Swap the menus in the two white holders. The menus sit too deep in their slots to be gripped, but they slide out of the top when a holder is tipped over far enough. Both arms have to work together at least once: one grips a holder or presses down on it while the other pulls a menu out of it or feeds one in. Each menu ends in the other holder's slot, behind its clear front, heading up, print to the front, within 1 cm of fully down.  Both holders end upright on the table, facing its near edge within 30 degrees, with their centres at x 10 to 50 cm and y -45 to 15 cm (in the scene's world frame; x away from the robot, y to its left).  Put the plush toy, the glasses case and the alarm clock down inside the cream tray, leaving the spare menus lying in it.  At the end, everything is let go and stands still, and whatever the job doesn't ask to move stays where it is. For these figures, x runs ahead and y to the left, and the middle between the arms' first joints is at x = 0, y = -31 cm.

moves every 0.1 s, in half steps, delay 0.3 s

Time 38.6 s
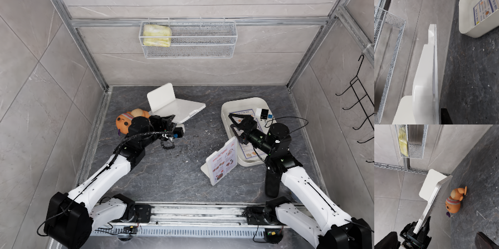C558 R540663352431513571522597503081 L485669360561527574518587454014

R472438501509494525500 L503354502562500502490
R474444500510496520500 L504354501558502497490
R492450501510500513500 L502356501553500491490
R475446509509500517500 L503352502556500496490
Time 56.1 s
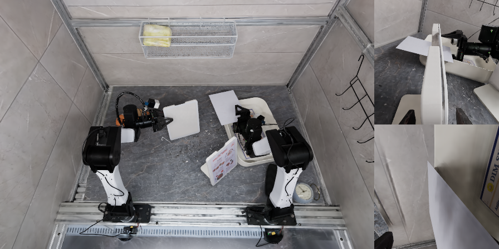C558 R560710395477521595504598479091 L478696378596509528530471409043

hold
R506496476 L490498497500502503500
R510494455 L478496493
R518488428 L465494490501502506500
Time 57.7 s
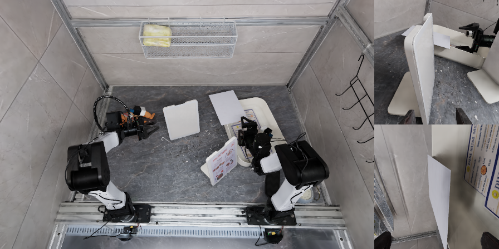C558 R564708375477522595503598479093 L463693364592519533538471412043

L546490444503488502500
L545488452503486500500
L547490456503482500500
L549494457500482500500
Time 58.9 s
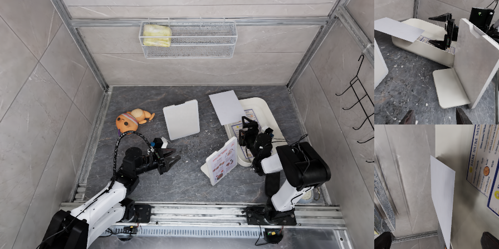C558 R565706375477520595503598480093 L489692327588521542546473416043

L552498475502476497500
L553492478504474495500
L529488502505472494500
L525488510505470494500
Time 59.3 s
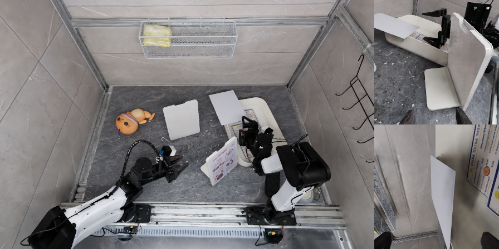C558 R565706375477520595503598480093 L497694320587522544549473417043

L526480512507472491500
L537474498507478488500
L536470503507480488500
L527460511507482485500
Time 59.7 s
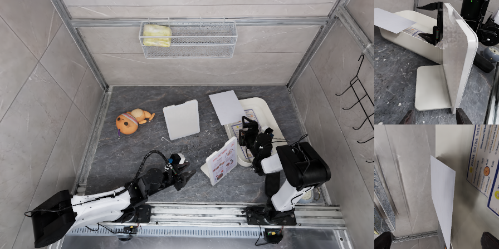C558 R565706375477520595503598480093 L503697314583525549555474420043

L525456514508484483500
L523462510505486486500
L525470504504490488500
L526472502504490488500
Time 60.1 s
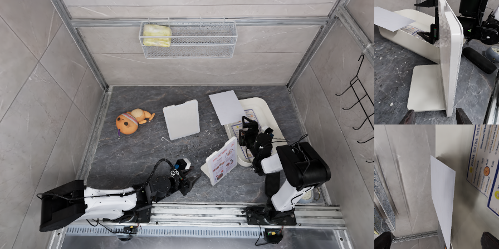C558 R565706375477520595503598480093 L508698312581525554559476423043

L525474504503492490500
L524474501503492490500
L523472503503492490500
L519474505503494490500
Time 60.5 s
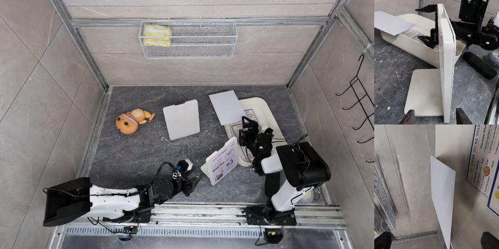C558 R565706375477520595503598480093 L510697311579523556561476424043

L514478508503494492500
L511478509503496492500
L512480507503496492500
L512480507503496492500
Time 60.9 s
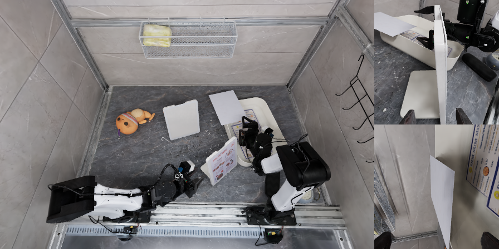C558 R565706375477520595503598480093 L512697310579522557561475425043

L511482506502498494500
L506486502
L503494500
hold
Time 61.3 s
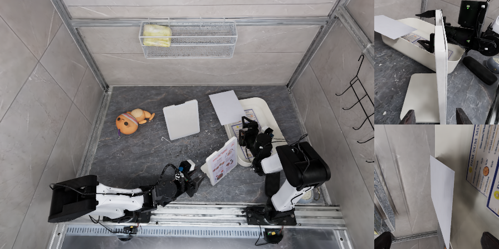C558 R565706375477520595503598480093 L513695311578520559562475426043

hold
hold
hold
L512504507501500498500
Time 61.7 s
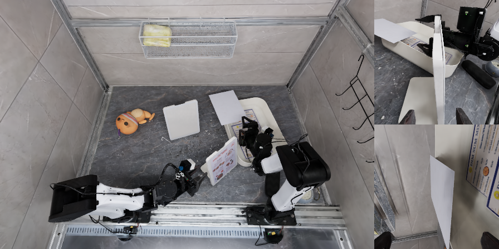C558 R565707375477520595503598480093 L513694311578518560562474426043

L527508514502500497500
L543510526506500492500
L554502532509500489500
L553492536511500483500
L550480534512502481500
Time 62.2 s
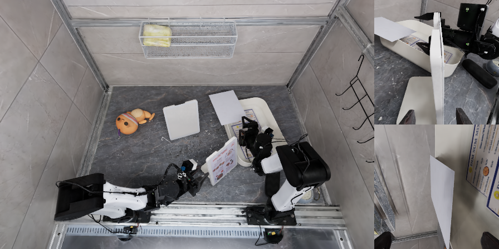C558 R565707375477520595503598480093 L515695311578519559562474426043

L538478527511502483500
L528480519510502487500
L515486509507504491488
L506492505505504496488
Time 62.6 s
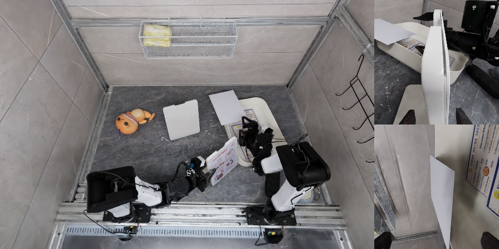C558 R565707375477520595503598480093 L523699317577516562564475427043

L500498503503504500493
hold
hold
hold
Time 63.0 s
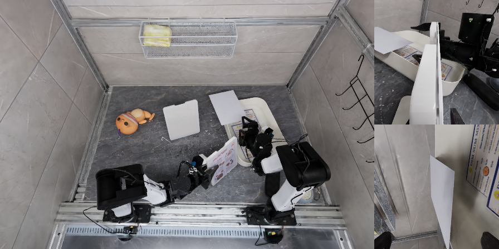C558 R565707375477520595503598480093 L526696319578509562562473426032

L499502502503502502492
L498504499502502501492
L498504499502500501495
L498506499
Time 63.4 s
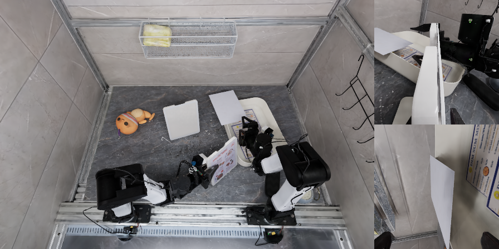C558 R565707375477520595503598480093 L526696319578509562561473426030

L497508500
L497508500
L497506500499500502476
L497506500499500502476
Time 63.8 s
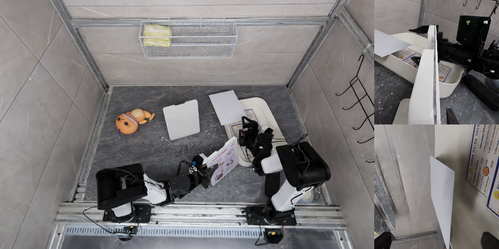C558 R565707375477520595503598480093 L527696319579507561561474425024

L497506500499500502487
L497506500499498502487
L497506500500498503487
L497484500
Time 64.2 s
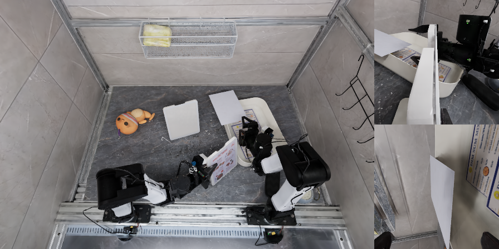C558 R565707375477520595503598480093 L527696319579508561560473425014

L498462499
L483438499504500508490
L470416502510498513490
L469412504513498510490
L470398509524498511490
L475388513533498516490
L487394513531498509490
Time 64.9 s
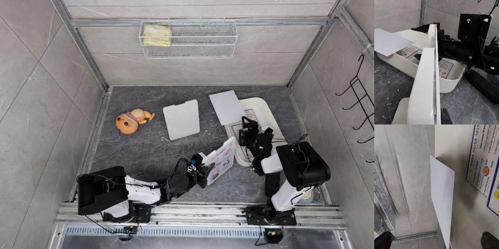C558 R565707375477520595503598480093 L524693319578514561562478425014

L496376515538498507490
L501366518544500506490
L499360524551498509490
L496350528557498509490
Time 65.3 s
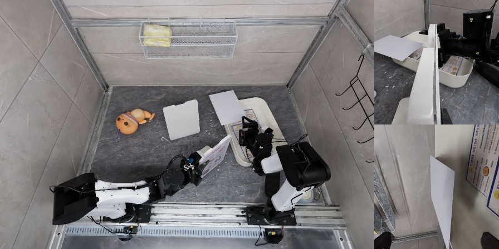C558 R565707375477520595503598480093 L518687320575520563564496424014

L500348526558500510490
L502350524560500511490
L503352525561500509490
L502352524562502508490
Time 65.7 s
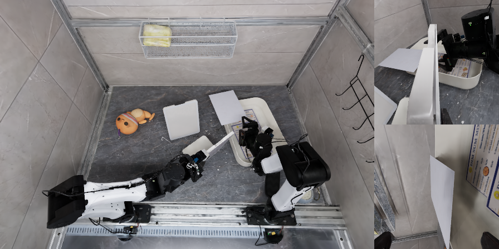C558 R565707375477520595503598480093 L518679322573521565561520424014

L502352524562502508490
L504350524562504508490
R499480484503494502487 L506350522564504509490
R501462470506488502487 L506354522564504509490
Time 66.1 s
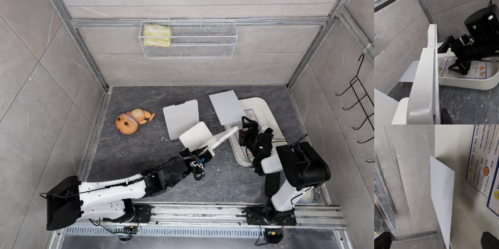C558 R565707375477520595503598480093 L518672326572518567554546430014

R497438452509482505492 L505366519559504508490
R490420444514476505500 L504376518555504507490
R483426441512472504500 L502380514550506504490
R477442439508470503500 L501380516550506501490
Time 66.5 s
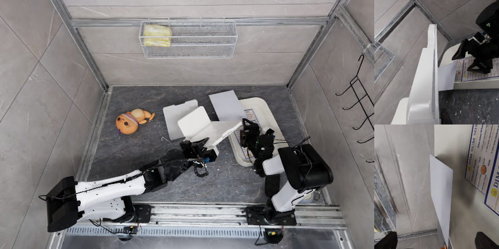C558 R566705372475520595503598481081 L518663331571514569544568441014

R469452435505470504500 L499380514550506501490
R466456436503470502500 L499380514550504501490
R462456435502470504500 L498382516551504499490
R461456436502472504500 L495384519551504499490
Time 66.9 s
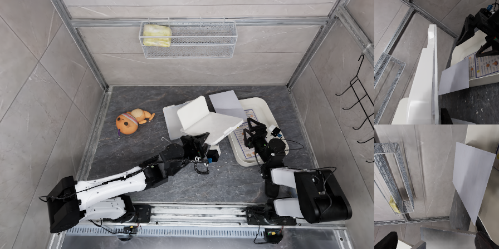C558 R565691365466509594501600491081 L519661334571513569533581451014

R457462438499472504500 L492384519551504499490
R451466442498474506500 L490388523551504499490
R443466443497472508500 L487388523553504501490
R441464446497472508500 L487392523551504499490
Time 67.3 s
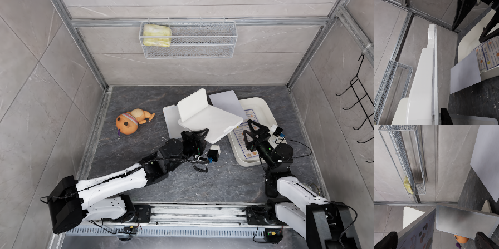C558 R561679355453500588500600500081 L518660338571513569519591463014

R435458460499476507500 L485406526553504501490
R431450474502478507500 L484418528553504501490
R431444484504482508500 L484424528550504501490
R459452494505490506500 L488422516545504494490
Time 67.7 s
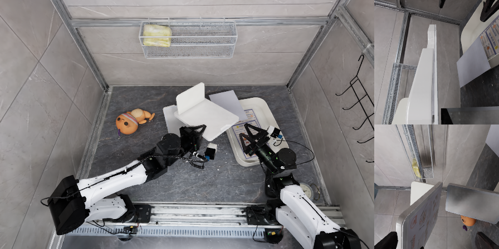C558 R553672346442496582497600503081 L515662343570515570506596474014

R478466506 L491424511542506492490
R487478513 L493424509541506489490
R485472513 L493424512541504489490
R484466511506502505500 L493422512540502488490
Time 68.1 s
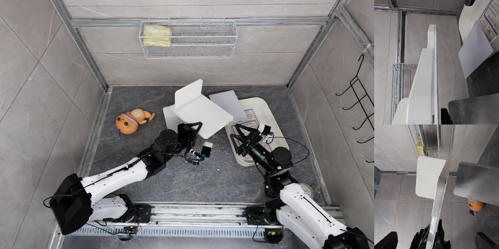C558 R543667343433494574495600504081 L512666348569517570494598483014

R488462509508502506500 L495414509537504485490
R492460507508502506500 L497408508536504483490
R492462507508502506500 L497404508538502481490
R491462505509500505500 L498408509538502481490
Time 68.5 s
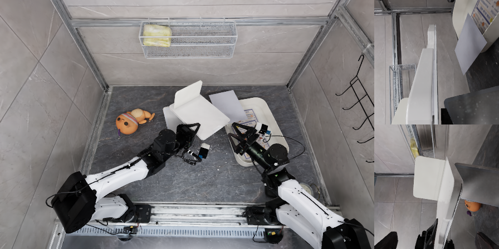C558 R541669346434497575496600501081 L510671350569519570486598487014

R489466504508500506500 L498412509536502483490
R491466505508500506500 L498410509535502481490
R492464501509500505500 L501404506533502480490
R494462501509500505500 L503396502533502477490
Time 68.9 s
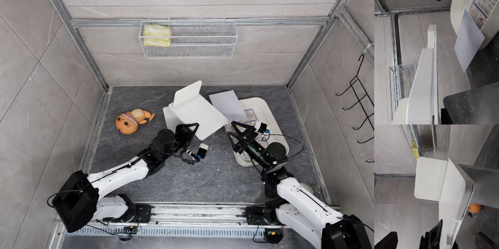C558 R541669347434497575496600501081 L509673352569519570483598490014

R494462498509500505500 L506394499531504476490
R494464498509500505500 L504396501531502476490
R495466496509500505500 L504396501531502476490
R497466498508500503500 L502400501528502476490
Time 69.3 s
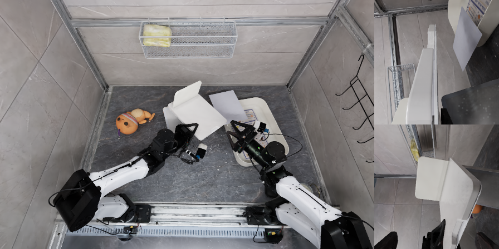C558 R540669348434497575496600501081 L508674352568519571481598492014

R497470498506500505500 L503408500524502478490
R500478497 L500418500520500480490
R500492497 L500430500518500484490
L500446500514500488490
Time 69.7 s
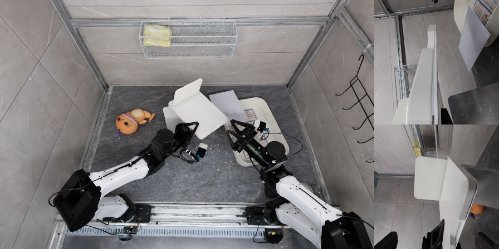C558 R540666348434494575495600503081 L509671352569514571484599496014

L500470500508500493490
L500494500
L502510501
L502516501
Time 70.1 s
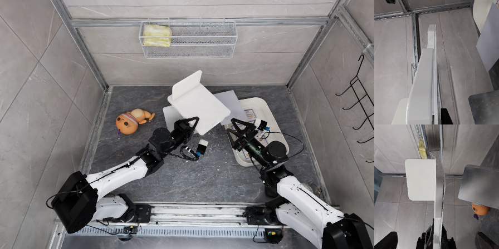C558 R540664347434492575493600505081 L509662353570502571491599505014

L502514501
R493504502 L504496498507500513490
R489506504498502499500 L506476495518500522490
R487506507 L510460490529500531490
R490506510 L511446486535500533490
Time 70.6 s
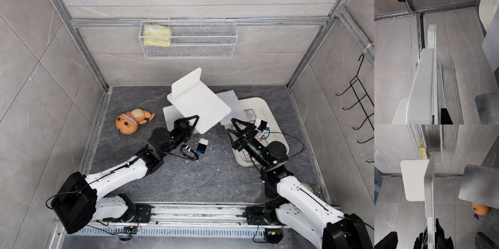C558 R540664347434492575493600504081 L509660353570500571492599507014

R495502509 L513444480539500535490
R499498507 L514450478537498537490
R501496506 L509476485524496531490
R499496504 L503500492513496523490
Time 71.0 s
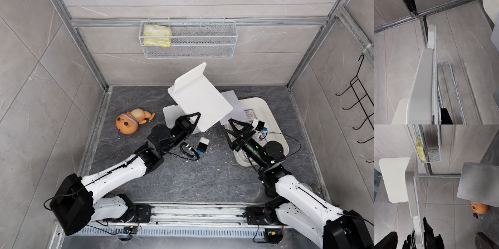C558 R537665348434494575493600503081 L510653352571498570481596521014

R499498504 L500518500502494517490
L498524503497496513490
L494538508484496501490
L489550514474498488490
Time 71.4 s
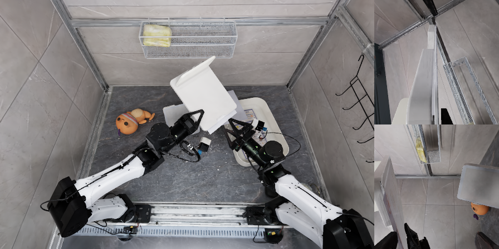C558 R537665348435493576493600503081 L512645349572495569472589536014

L486564517464498477490
L486578517458498472490
L492568514464500477490
L498560509467502477490
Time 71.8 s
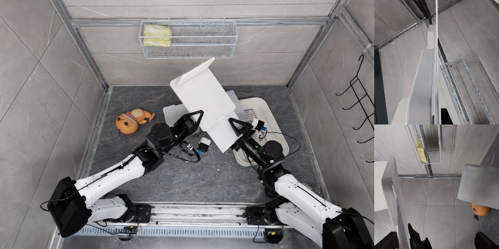C558 R537665348435493576493600504081 L512647350572497570471590534014

L501550506473502476490
L499548504474502478490
L499546504478502480490
L499540504481502485490
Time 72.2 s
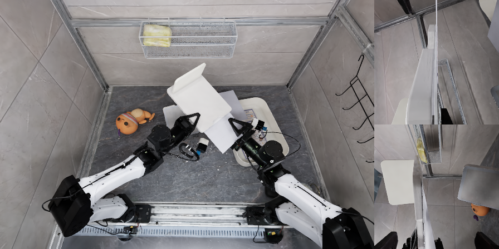C558 R537665348435493576494600504081 L509655352570501572481597517014

R504502495 L500532503486502489490
R507502491 L503526502491502493490
R511502486 L503524500494502495490
R515506484 L502526501494502498490
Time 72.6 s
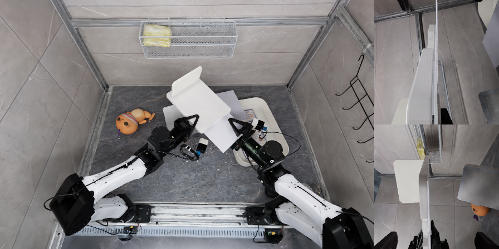C558 R537665348435493576494600504081 L508658352569502572488599509014

R513516487 L502530501493502499490
R506528492492500497500 L502528501493502499490
R507534498491502495500 L502520501
R507536498491502495500 L500506500
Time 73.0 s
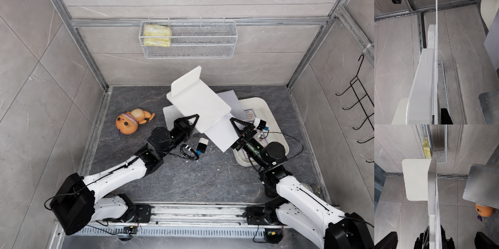C558 R538662347435489575492599507081 L508658352570500572491599508014

R505534496491500495500 L500494500
R505532496492500497500 L500490500
R504524498494500498500 L500494500
R503514500
